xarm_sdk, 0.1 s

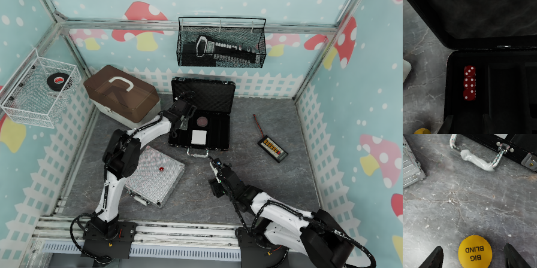R 219 -116 61, 56 38 -73, 54 -84 -3, 60. L 512 81 64, 60 8 -80, -4 -99 -13, 26. Camera -108 -49 945, 53 1 -85, 4 -100 2
right.set_servo_cartesian([218.7, -115.7, 60.7, -177.7, -42.9, 30.9])
right.set_gripper_position(521)
left.set_servo_cartesian([511.6, 80.6, 64.2, -170.6, -36.0, -8.1])
left.set_gripper_position(224)

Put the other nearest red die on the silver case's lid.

right.set_servo_cartesian([229.9, -132.4, 87.8, -177.5, -43.5, 31.0])
right.set_gripper_position(512)
left.set_servo_cartesian([511.6, 80.5, 64.2, -170.6, -36.0, -8.1])
left.set_gripper_position(217)
